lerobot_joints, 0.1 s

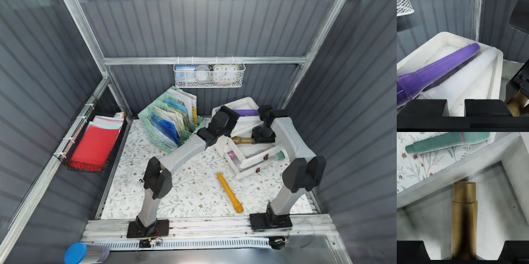R joints 2 102 100 -77 8 95, 369 -270 188, 19 -14 -97, -98 5 -20, 30. L joints -48 119 111 -12 0 1, 413 -148 254, 64 -69 -34, -74 -67 -1, 0. Camera -107 54 899, 62 -3 -79, -6 -100 -1
{"right_j1.pos": 2.3, "right_j2.pos": 101.6, "right_j3.pos": 99.6, "right_j4.pos": -77.3, "right_j5.pos": 8.1, "right_j6.pos": 95.2, "right_grip.pos": 41, "left_j1.pos": -47.7, "left_j2.pos": 118.8, "left_j3.pos": 111.0, "left_j4.pos": -12.5, "left_j5.pos": -0.3, "left_j6.pos": 0.7, "left_grip.pos": 0}

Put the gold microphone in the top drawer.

{"right_j1.pos": 1.6, "right_j2.pos": 101.2, "right_j3.pos": 98.1, "right_j4.pos": -77.1, "right_j5.pos": 6.9, "right_j6.pos": 94.1, "right_grip.pos": 61, "left_j1.pos": -47.5, "left_j2.pos": 119.7, "left_j3.pos": 109.0, "left_j4.pos": -13.4, "left_j5.pos": -0.3, "left_j6.pos": 0.1, "left_grip.pos": 0}
